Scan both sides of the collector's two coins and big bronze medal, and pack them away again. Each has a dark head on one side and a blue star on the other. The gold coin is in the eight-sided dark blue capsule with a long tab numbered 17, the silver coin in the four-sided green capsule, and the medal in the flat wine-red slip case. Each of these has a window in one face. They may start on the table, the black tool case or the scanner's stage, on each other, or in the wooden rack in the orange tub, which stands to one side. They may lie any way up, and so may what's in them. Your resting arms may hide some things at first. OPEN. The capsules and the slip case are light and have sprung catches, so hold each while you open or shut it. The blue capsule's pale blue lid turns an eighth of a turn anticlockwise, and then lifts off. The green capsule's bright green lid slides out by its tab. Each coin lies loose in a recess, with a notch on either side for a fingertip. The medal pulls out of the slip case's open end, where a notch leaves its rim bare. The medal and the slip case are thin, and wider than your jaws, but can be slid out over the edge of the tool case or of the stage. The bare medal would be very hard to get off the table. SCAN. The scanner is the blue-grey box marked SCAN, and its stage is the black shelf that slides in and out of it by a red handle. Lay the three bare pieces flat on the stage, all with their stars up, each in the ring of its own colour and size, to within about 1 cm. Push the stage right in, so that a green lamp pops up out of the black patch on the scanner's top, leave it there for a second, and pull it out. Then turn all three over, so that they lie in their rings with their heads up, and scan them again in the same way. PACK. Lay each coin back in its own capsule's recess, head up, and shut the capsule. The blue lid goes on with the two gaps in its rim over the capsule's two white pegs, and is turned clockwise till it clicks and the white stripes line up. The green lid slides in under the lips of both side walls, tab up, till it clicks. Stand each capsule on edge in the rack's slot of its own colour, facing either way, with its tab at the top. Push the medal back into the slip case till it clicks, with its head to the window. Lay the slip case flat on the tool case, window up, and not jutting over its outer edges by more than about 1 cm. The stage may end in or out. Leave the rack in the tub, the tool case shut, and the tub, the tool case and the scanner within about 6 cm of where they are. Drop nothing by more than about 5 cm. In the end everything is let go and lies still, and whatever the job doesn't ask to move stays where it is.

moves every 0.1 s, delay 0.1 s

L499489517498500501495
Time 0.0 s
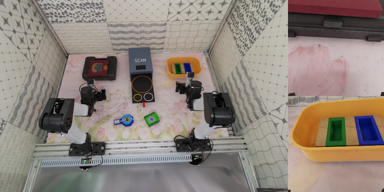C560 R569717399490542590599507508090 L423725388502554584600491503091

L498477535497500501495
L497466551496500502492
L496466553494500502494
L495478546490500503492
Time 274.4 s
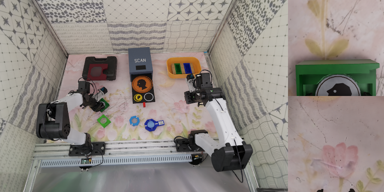C560 R565694358489588545597500524024 L431732364527592528572500431055

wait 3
R486503496502498501500 L499489499
R472506492503495502500 L498479499
R461510488505494503500 L497469499501499500500
R472508491504498503500 L498472502
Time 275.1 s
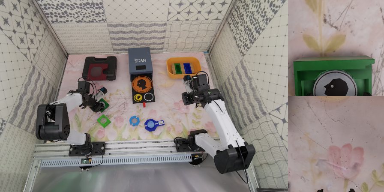C560 R557695355484587546595500532024 L430729363526593526572499431055

R475508493505501503507 L498480503500494499500
R472508495505502503507 L499489502497489499500
R464511492506500504500 L500491503496485499500
R475507496505502503500 L501491506498488499500
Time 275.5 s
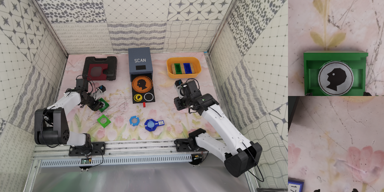C560 R546698350479585547592501539030 L429725362524594526577498436055

R477506498506503504500 L501490508499486499500
R473505498507503504500 L500489509499485498500
R464508494507500504500 L500488509499482498500
R474506497506502504500 L500489509500486498500
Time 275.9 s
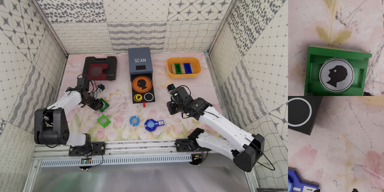C560 R536701347474583550590502544030 L429724362520595525584496446055

R475506499506503504506 L501490509499485499500
R472507499507503505506 L501489509499484499500
R463509495507500504500 L501488510499482499500
R473507498506501504500 L500490509499486498500
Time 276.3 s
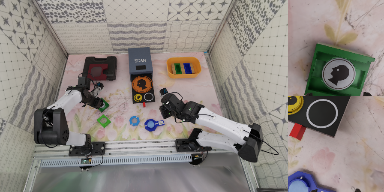C560 R526704343470580552588503548035 L429722363517596525591495458055

R473505499507502505500 L499492508498485498505
R470504498508502505500 L500492508498484499505
R462507494508500505500 L500492508497482499500
R472506497506501504500 L501494507498486499500
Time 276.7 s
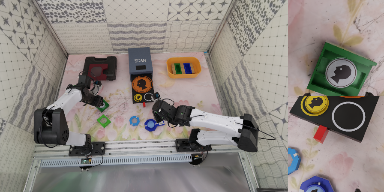C560 R516706340465577554586502552035 L428721364513596524595494471059

R473504499507501505507 L500494507498485499507
R469504498507501506507 L500494507497484499507
R461507494508498505500 L500493508496482499500
R471505496506500505500 L500494508498486499500
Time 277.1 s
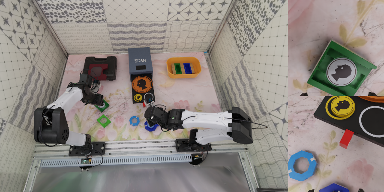C560 R505710336461574555583501556042 L428719364510597522599493486066

R469500498507500506500 L500495507498485499506
R465498497508500508500 L500495506497484499506
R456501494508498507500 L500494508496482499500
R466497497507499507500 L500494508498486499500
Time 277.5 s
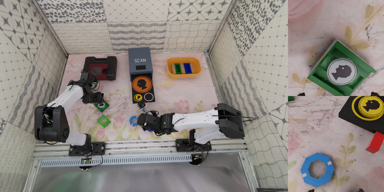C560 R497714333458571557581500559042 L428719365508598520600492498071

R464493498507499508500 L500495506498486499506
R461493497508499509500 L500495505497484499506
R453498493508497508500 L500493507496482499500
R465498495507498506500 L501494507497486500500
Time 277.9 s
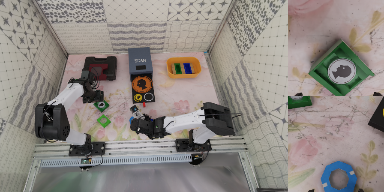C560 R484716330452566558578501563042 L428717366506598517599492513076

R466496496507498507500 L500495506497486500506
R462495495508498507500 L500496505497484500506
R454498492509496507500 L499495506496482500500
R465498494507497505500 L500496506497486500500
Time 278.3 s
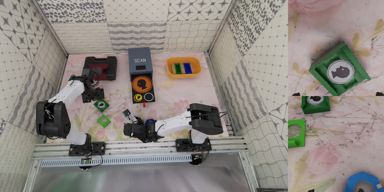C560 R473718327447562558575501567042 L427716367504599514596492526081

R467498494507497505500 L500495505497485500507
R464497494508497506500 L500496504497484500507
R457500491508496506500 L499495505496483500500
R467501493507497505500 L499496505497486500500
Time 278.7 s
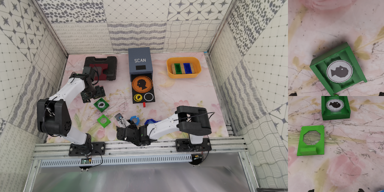C560 R463720323442557558571500570042 L427715367503599511592493539087

R472502499506498504500 L499497504497486500500
R476502505505499504500 L499497503496486500500
R475504507505500504500 L499497504496486500500
R479506507504500503500 L499497504497487501500
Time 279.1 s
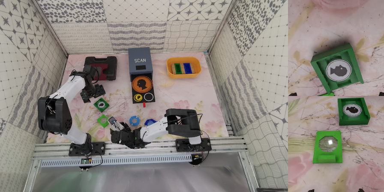C560 R456723323439554558569500572042 L427714368502600508587494550087

R483505506504500503500 L499498503497489501500
R488501505503500502500 L499499502498492501500
R493499505503501502500 L499498504497487501500
R496497505 L499497504495481500500
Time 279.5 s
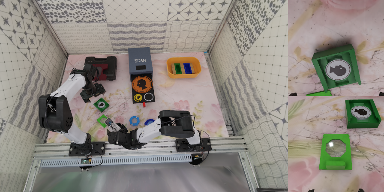C560 R453724323438552558568499573042 L427714368502600506583495556087

R497498505 L499500505495481501500
R498499505 L498505504496484501500
R498499505 L498508502496488501500
R499500505 L497509502497490501500
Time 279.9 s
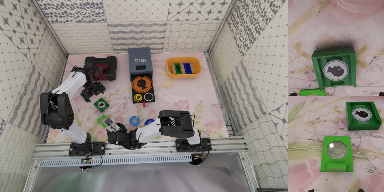C560 R452723323438551559568500573042 L427714369501600503574497568087

R499500503 L498509503498491501500
R500500502 L498506503499493501500
L499505503499495501500
L499504503499497501500
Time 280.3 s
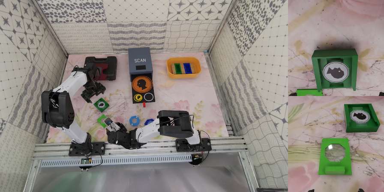C560 R452723324438550560569499572042 L427716369501600501570499572087

L499504503
L499503503
L499503503
L499502503
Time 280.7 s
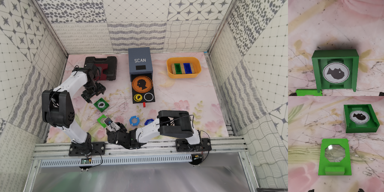C560 R452723324438550560569499572042 L427717369500600500569500572087

L499500503
L499499503
L500498502
L500499502
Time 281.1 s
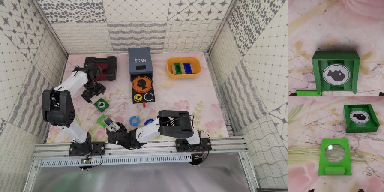C560 R452723324438550560569499572042 L426717369500600500569500573087

hold
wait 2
L498514496499499500500
L496527492497498500500
L495537490497497500500
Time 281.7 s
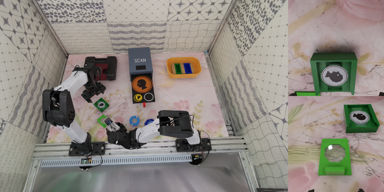C560 R452723324438550560569499572042 L426719370500600501568499573087

L494539490497497500500
L496526496
L497520500
L498519500
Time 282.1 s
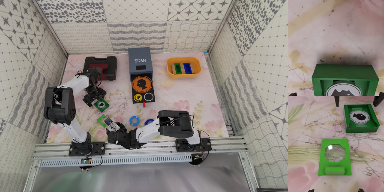C560 R452723324438550560569499572042 L425728368500600499567501574087

L498517497
L498518495
L499516496
L499516495
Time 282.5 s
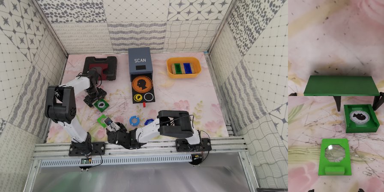C560 R452723324438550560569499572042 L425732369500600500567500575087

L498514494
L498511493
L498507493
L500504495
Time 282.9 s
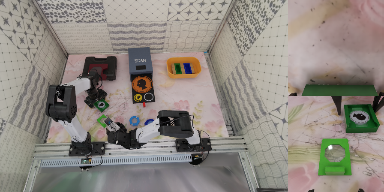C560 R452723324438550560569499572042 L425734369500600500567500575088

L501503497499500500500
L503501499500501499500
L504500500
L503500500
L502500500
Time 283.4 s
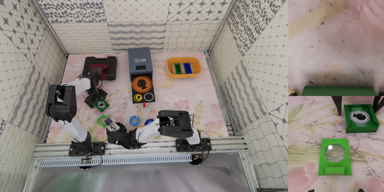C560 R452723324438550560569499572042 L425734369500600501567499575088

hold
hold
L502500499
L502500499
L502500499
L501500499
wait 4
L500500499500500500472
L500500499500500500472
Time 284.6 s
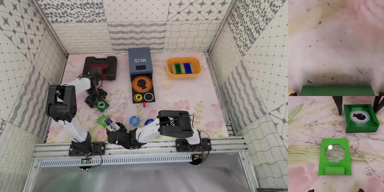C560 R452723324438550560569499572042 L426734369501600501567499575076

L500500499500500500485
L500500499500500500490
L500500499500500500490
L500500499500500500490
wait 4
R492506506
R485511513
R485511512
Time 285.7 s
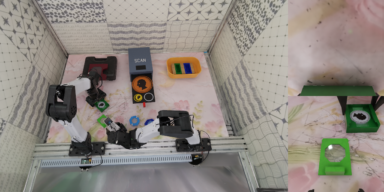C560 R451724325438551560569499572042 L426734369501600501567499575070

R485512513
R485509510
R484505508
R486506507
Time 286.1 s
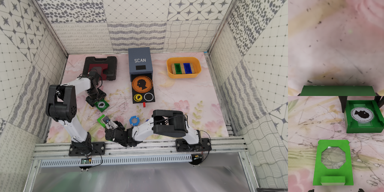C560 R447729329440552560570498572042 L426734369501600501567499575070

R489506507
R491504505
R491504505
R491504504
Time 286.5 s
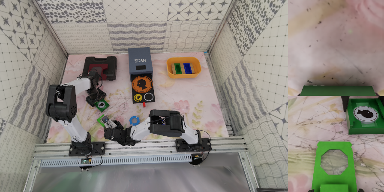C560 R446731330440552560569498572042 L426734369501600501567499575070

R491504504
R491505505
R492505506
R491505506
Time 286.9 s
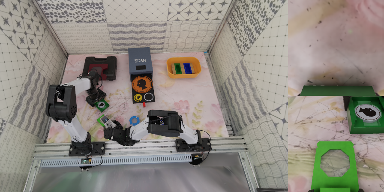C560 R445733331439552560569498572042 L426734369501600501567499575070

R492503504
R493501502
R495500502
R496500502
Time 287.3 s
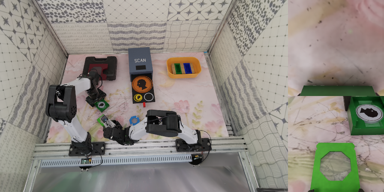C560 R444734331439552560569498572042 L426734369501600501567499575070

R496500502
R496501501
R498500501
hold
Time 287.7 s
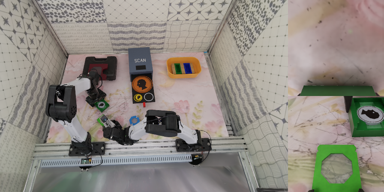C560 R443734331438551560569499572042 L426734369501600501567499575070

hold
hold
R500501500500501500478
R500501500500501500478
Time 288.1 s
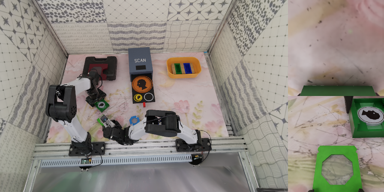C560 R443734332438551560569499572033 L426734369501600501567499575070

R500500500500501500488
R501500500500500500492
R501500500500500500491
R501501500500500500491
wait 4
R501486500
R502471501
R510457509499500499490
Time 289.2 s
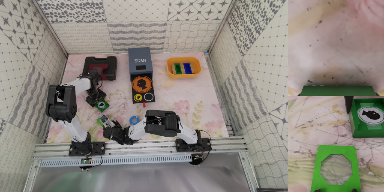C560 R443733332439551560569498572029 L426734369501600501567499575070

R517444518498499499490
R520453525498498500490
R522474525498497498490
R520498518498496495490
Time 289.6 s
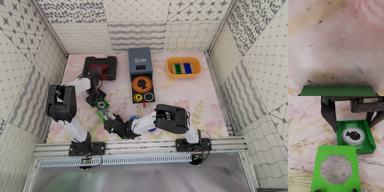C560 R448721341439551560571501571029 L426734369501600501567499575070

R517508510498495494490
R512502506498495497490
R505497504499496499490
R499493502499496501490
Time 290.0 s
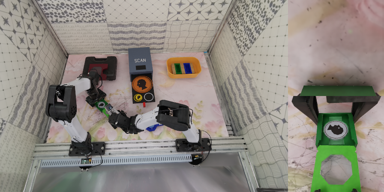C560 R452726344441556558569498573029 L426734369501600501567499575070

R496491504500497503490
R494493504500498503490
R493495504500498503490
R493498504
